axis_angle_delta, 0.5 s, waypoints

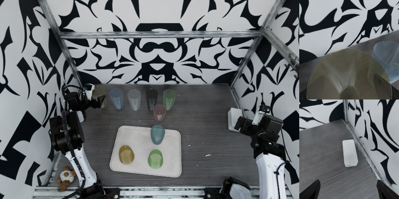R 272 -421 228, 76 -32 -57, -38 -92 0, 89. L 537 380 134, 86 -45 -24, -47 -89 -1, 80. Camera -118 66 894, 63 -1 -78, 0 -100 0

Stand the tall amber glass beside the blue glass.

right position: 1.4 3.6 -0.7; rotation: 0.23 0.94 0.26 2.6; gripper: 9.0
left position: 0.0 0.0 -1.5; rotation: 0.10 0.99 0.04 0.4; gripper: 5.6
